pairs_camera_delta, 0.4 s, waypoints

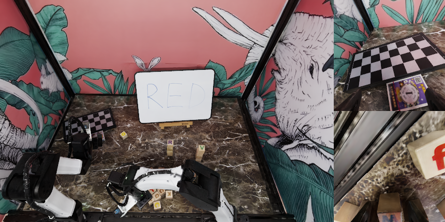R -114 385 801, 0 64 77, -70 -55 45, 49. L -409 123 939, -30 -42 86, 94 -1 33, 93. Camera 893, 2 -64 -77

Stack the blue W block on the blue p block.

R: position x=-1 y=+0 z=+0 grip=-49 | L: grip=+1
